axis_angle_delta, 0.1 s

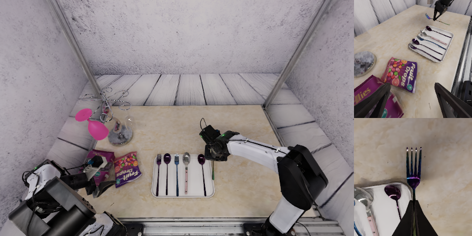R 318 -122 69, 28 -6 -96, -16 -99 2, 4. L 199 355 151, 46 -68 -57, -82 -57 0, 84. Camera -60 63 800, 66 0 -75, 0 -100 -1

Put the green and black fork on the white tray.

right position: -2.0 3.1 1.1; rotation: 0.15 -0.45 0.88 2.4; gripper: 0.0
left position: 0.0 0.0 0.0; rotation: -0.90 0.41 -0.13 0.1; gripper: 8.4
